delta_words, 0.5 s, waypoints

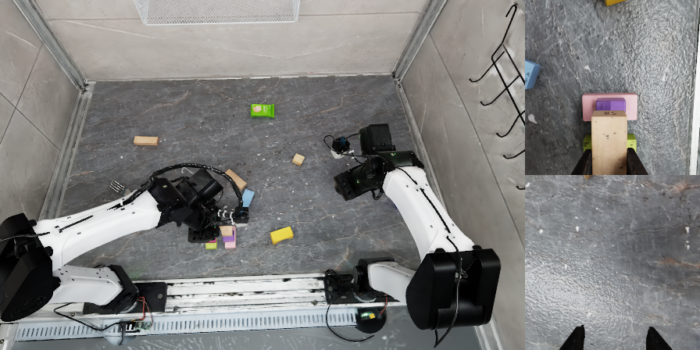R 233 754 368, -14 95 28, 89 0 46, 47. L -110 789 253, 32 95 1, 3 0 -100, 24. Camera 862, 1 88 47, 100 -1 0

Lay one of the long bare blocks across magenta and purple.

R left 38 up 16 away 11 tipaway 1 ccw 3 open 1 L right 2 down 15 near 1 tipaway 0 close 11
